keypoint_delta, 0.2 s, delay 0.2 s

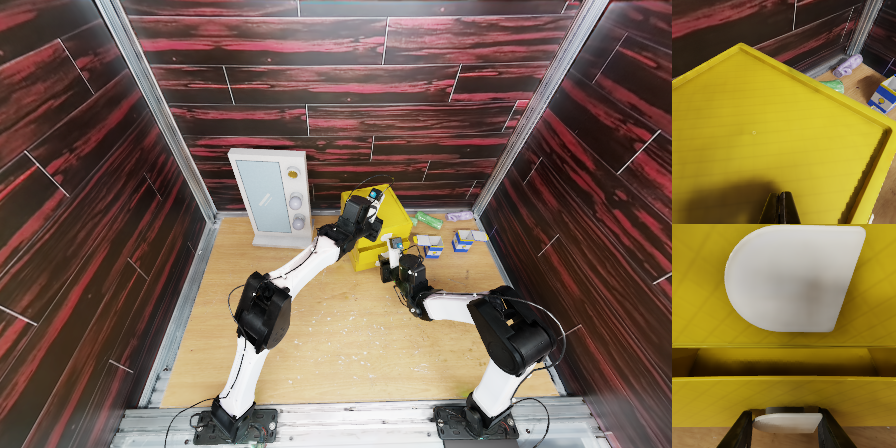R 175 765 526, -25 37 90, 96 0 27, 37. L 129 650 590, 52 47 71, 81 -1 -59, 0. Camera 882, 1 75 66, 100 -1 0

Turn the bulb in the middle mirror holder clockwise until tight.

R505499481510502502493502497 L501512500494511497494510497
